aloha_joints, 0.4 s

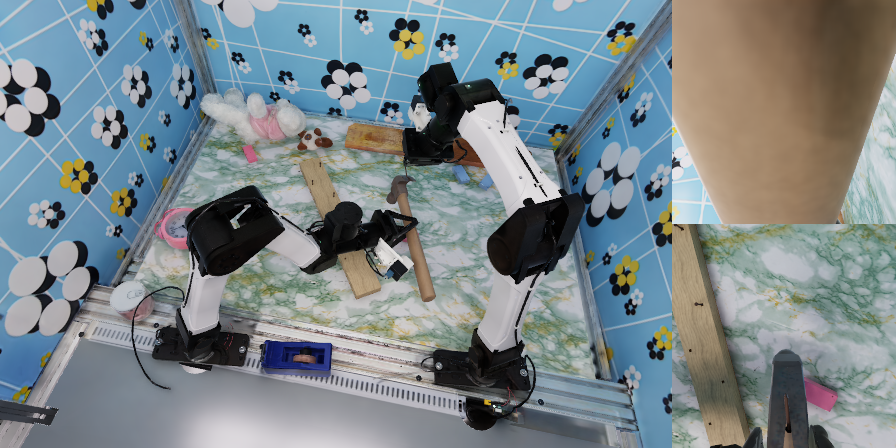R joints 22 110 116 -78 -5 12, 389 -129 235, 28 20 -94, 20 -97 -15, 24. L joints -53 113 48 57 13 94, 276 -136 139, 39 -91 -14, -3 14 -99, 35. Camera -193 13 851, 54 2 -84, 8 -100 2
[-0.933, 1.965, 0.845, 0.997, 0.222, 1.641, 0.39, 0.390, 1.914, 2.033, -1.355, -0.090, 0.207, 0.27]

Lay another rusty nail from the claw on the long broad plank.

[-0.933, 1.965, 0.845, 0.997, 0.222, 1.641, 0.14, 0.412, 1.919, 1.911, -1.229, -0.061, 0.135, 0.26]
